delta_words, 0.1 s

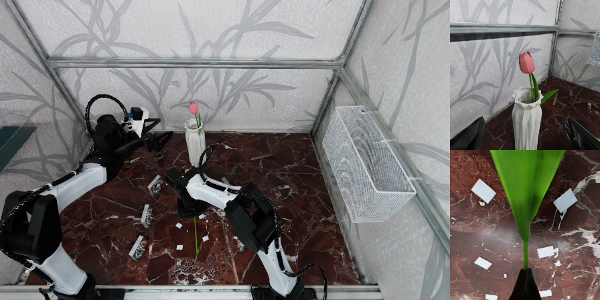R -111 823 377, -3 100 5, 99 2 16, 2. L -215 573 585, 76 6 65, 65 -3 -76, 87. Camera 867, 1 76 64, 100 -1 0

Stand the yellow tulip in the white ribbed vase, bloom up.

R left 7 up 63 away 7 tipaway 13 ccw 2 tipleft 7 close 2 L left 7 down 35 near 13 tipnear 3 cw 7 tipleft 7 open 1
